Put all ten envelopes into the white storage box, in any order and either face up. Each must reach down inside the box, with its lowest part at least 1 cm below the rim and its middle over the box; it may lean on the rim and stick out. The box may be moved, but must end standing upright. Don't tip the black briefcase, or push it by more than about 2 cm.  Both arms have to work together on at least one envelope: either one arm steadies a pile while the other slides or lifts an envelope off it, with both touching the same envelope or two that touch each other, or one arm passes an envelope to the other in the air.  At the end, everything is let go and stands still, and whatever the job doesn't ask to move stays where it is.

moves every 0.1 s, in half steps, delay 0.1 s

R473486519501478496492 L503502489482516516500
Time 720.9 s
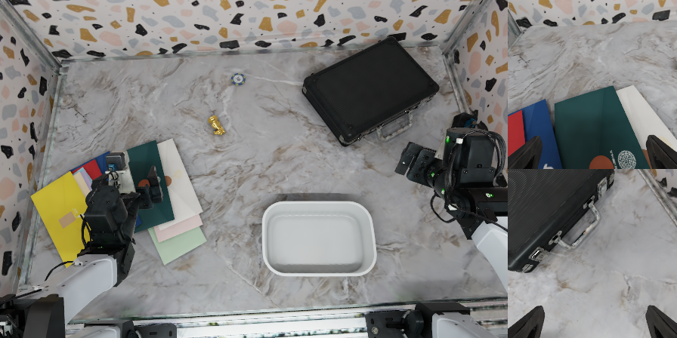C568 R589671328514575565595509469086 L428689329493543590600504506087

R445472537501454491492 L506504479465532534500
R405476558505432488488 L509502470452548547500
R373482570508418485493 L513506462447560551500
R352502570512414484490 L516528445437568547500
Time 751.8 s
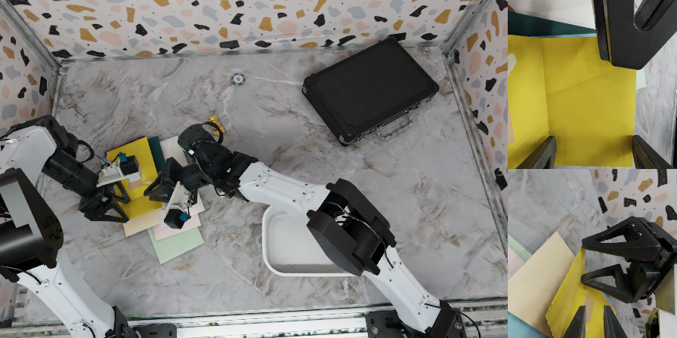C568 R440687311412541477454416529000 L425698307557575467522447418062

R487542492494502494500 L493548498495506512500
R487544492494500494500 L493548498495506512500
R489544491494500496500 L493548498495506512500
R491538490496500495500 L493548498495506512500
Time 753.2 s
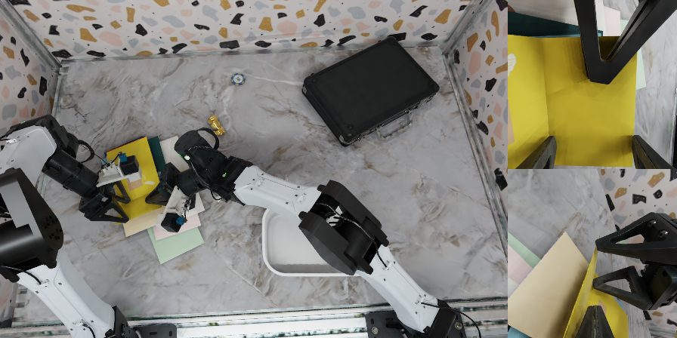C568 R438693310413543476451418531000 L425698307557575467522447418062

L493548498495506512500
L493548498495506512500
R521498506 L493550498495506512500
R535498510 L493548498495506512500
R538500509 L493550498495506512500
R544490507500498500514 L493550498495506512500
R545492504497498499506 L493548498495506512500
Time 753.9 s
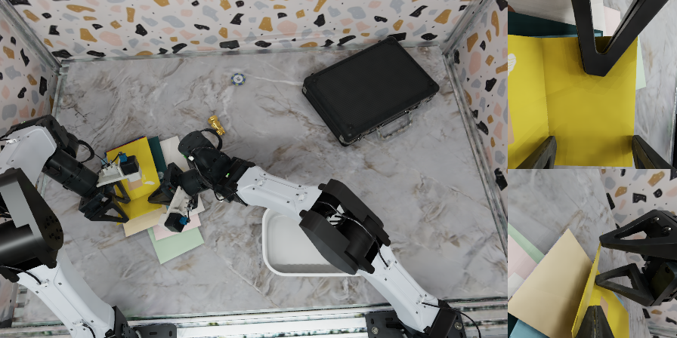C568 R440694311412542477453417531002 L425698307557575467522447418062

R543492497 L493548498495506512500
R535496491497496497500 L493550498495506512500
R531492484497494497516 L493548498495506512500
R529494478497494497516 L493548498495508512500
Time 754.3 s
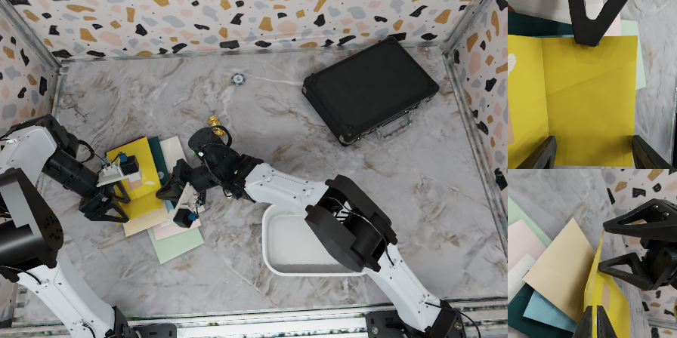C568 R444693313411541479454417530009 L425698307557575467522447418062

R530500476494494496510 L493548498495508512500
R530514469492494494518 L493550498495506512500
R528516468492494494517 L493548498495506512500
R523504474494494496509 L493548498495506512500
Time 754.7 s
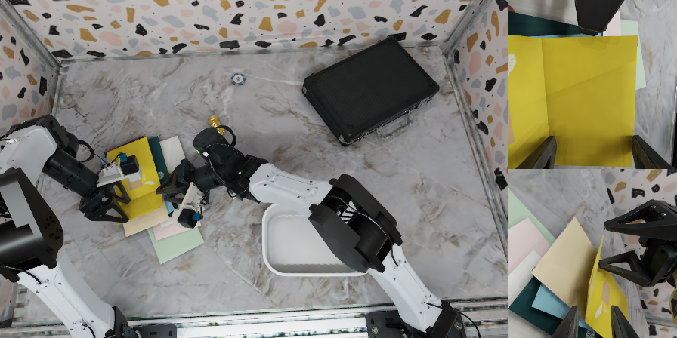C568 R447696312412543478452418532035 L425698307557575466522447418062

R514484485 L493548498495506512500
R511478488 L493548498495506512500
R511478488 L493550498495506512500
R511478488 L493548498495506512500
R511478488 L493548498497506511500
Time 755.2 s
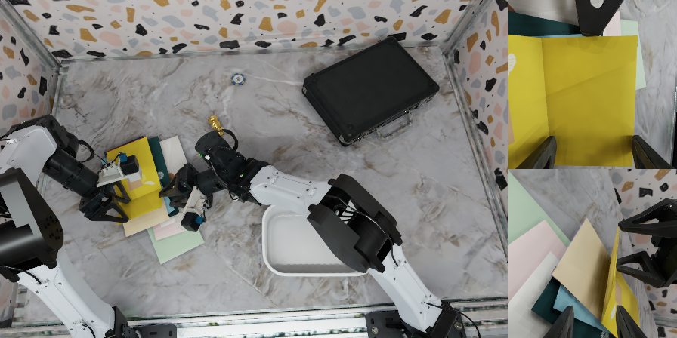C568 R448697311413543478451418532035 L425698307557575466522447418062

R509478489 L493548498495506512500
R504480492 L493550498495506512500
R501486496 L493550498495506512500
R501496497 L493550498495506512500
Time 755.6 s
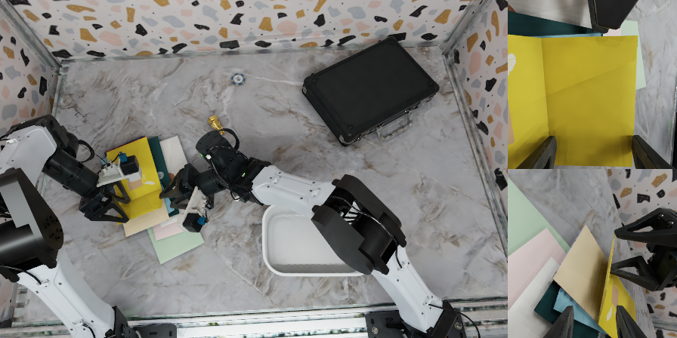C568 R448694310413542476452418531035 L425698307557575466522447418062

R502504499 L493550498495506512500
R502506499 L493548498495506512500
L493548498495506512500
L493550498495506512500
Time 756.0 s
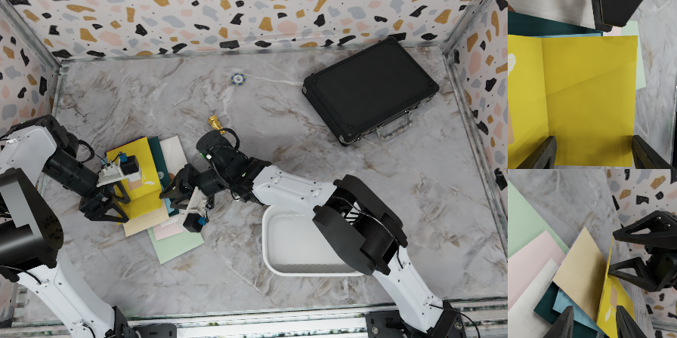C568 R449694310413543475451418531035 L425698307557575466522447418062

L493550498495506512500
R490502501497504499500 L493550498495506512500
R482504497493506498500 L493548498495506512500
R472504497493506498500 L493550498495506512500
R460506494496504499500 L493548498497506511500
R447506492 L493548498497508511500
R442518489 L493550498495508512500
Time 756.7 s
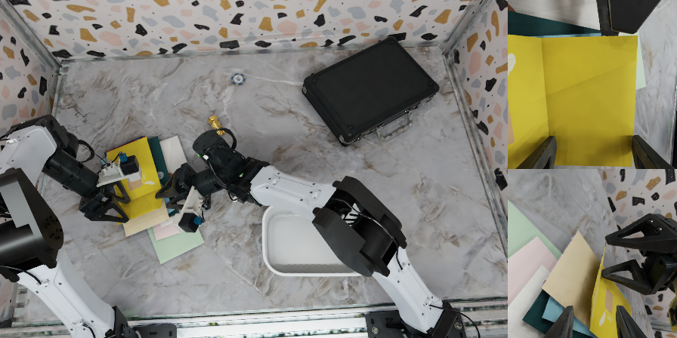C568 R445689309412540475453417532035 L425698307557575466522447418062

R453534492496504493500 L493550498495508512500
R463534495496506493500 L493550498497508511500
R477530499496506493465 L493550498497508511500
R485528505496506495465 L493550498497508511500
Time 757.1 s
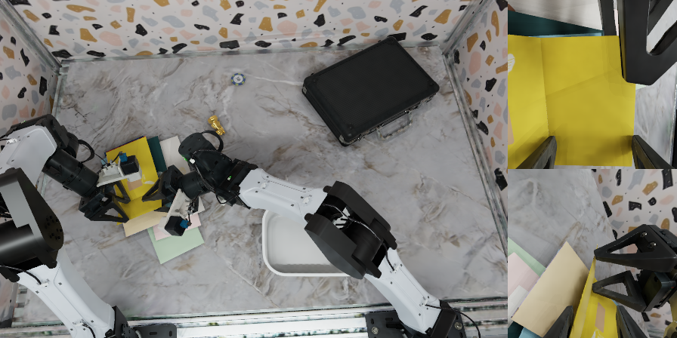C568 R441691307413542475451419533025 L425698307556575466522447418062

R482518508500504500486 L493550498497508509500
R483520505 L494550496495508510500
R485522505 L496548493494506508500
R485524505 L498548492494506508500
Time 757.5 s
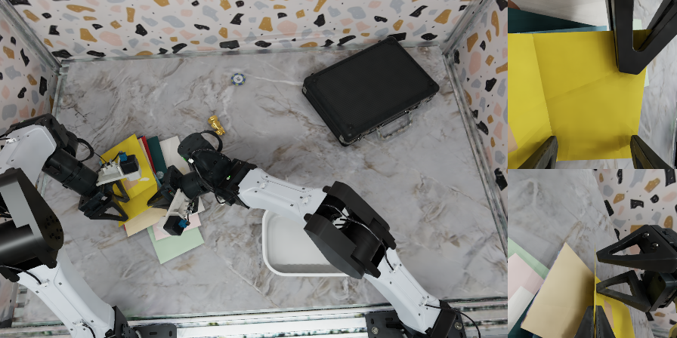C568 R440691307413542475451420534001 L424698308555577467523448417060

R487524504 L498548492494506508500
R490522503 L499548492494508506500
R492520502 L501546491494508506500
R494520502 L504546492496508506500
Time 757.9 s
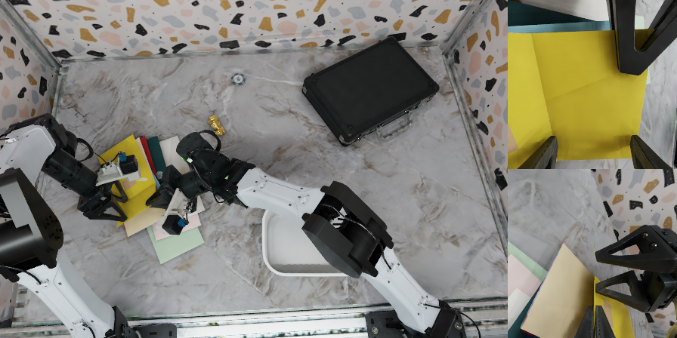C568 R439691307413541474452419534001 L424698308554577467524448418060

R494520502 L504544492495506504500
R494520502 L504544492495506504500
R494518502 L506544492495506504500
R496518501 L506544492495506504500
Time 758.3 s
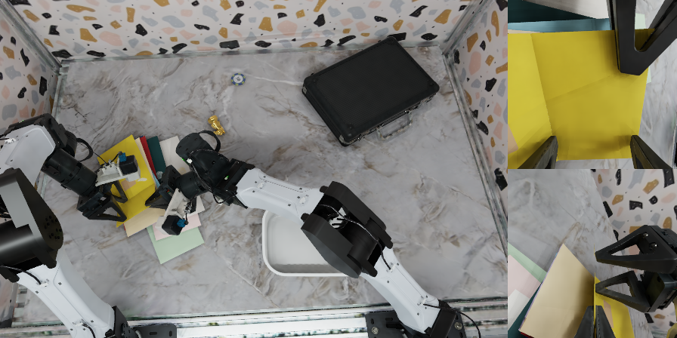C568 R439691307413541474452419534001 L423698308554578467524448418060

R497518503 L506544492495506504500
R497518503 L508544493495506504500
R497514503 L508544493495506504500
R499510503 L508544493494506502500
R499500503 L508496493516502503514
R499492503 L509448495537500505514
R510462505528492503500 L492426494548500512521
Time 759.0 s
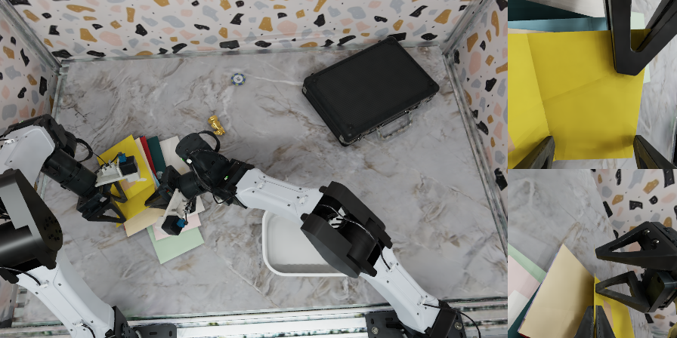C568 R439691307412541474452419534001 L423698307553579468524450417069

R523434507554478512500 L472404498554500516513
R557416515554476512500 L474430498535500512507
R585390523548478512500 L486468490516502505500
R609380511530488507500 L501500489
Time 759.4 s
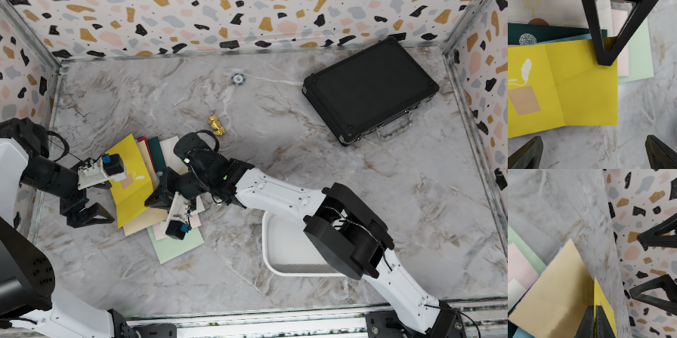C568 R441687307414544476452413512001 L419684308547588491530475408086

R620384501515496501500 L505506488
R622398463502504493500 L528518483519506507500
R617406431494508487500 L549530476538506513500
R621414413489514485500 L564532477560506516500
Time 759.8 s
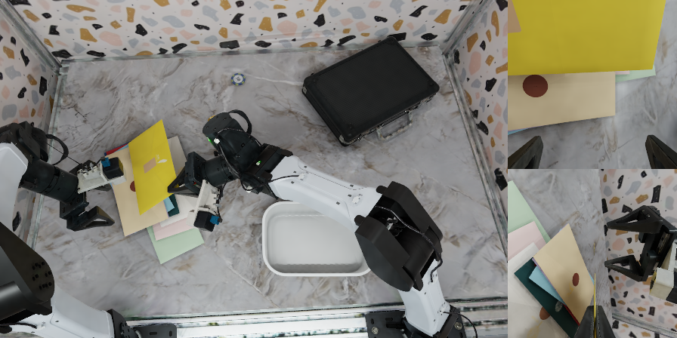C568 R459672307414547482451414508001 L422689303546588492528477407086

R622418408488518483500 L561520501578504519500
R624430408488522481500 L535510524563500513500
R623442412488524481500 L512502538540496508500
R627458413485526480500 L498496545524496503500
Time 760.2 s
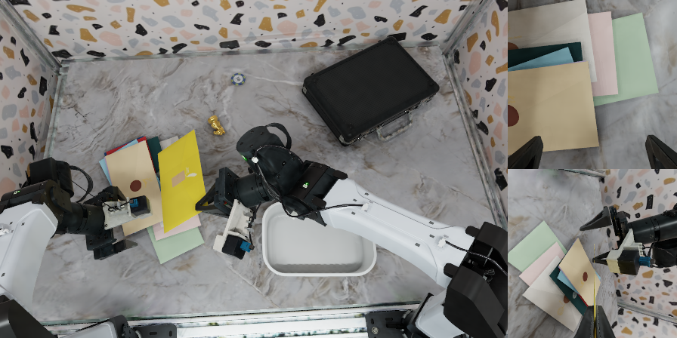C568 R476659293416553488446417516001 L430691300539591516525506403086

R631470416484528478500 L498498528513496500500
R634480415484528478500 L502500514506498500500
R636488414484528478500 L505500509
R639498416484530478500 L506502504
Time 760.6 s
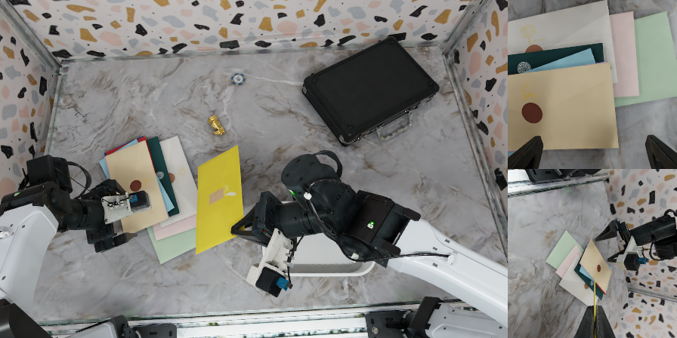C568 R492652282418557496444421525001 L430690303538590521526511404086

R641506417484530478500 L504502501
R649516414484532478500
R657524414484534478500
R651530420487534479500
